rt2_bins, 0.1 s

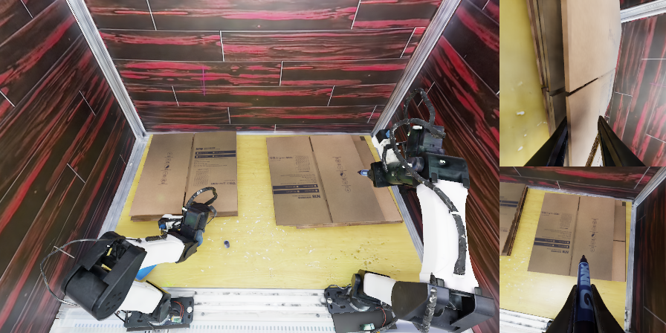R 277 -346 292, 57 5 -82, 9 -100 0, 18. L 320 219 60, 83 15 -53, 54 1 84, 40. Camera -120 35 874, 61 -3 -79, -6 -100 -1

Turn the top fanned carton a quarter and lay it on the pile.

0 128 128 128 128 128 128 255 121 129 130 130 131 128 141
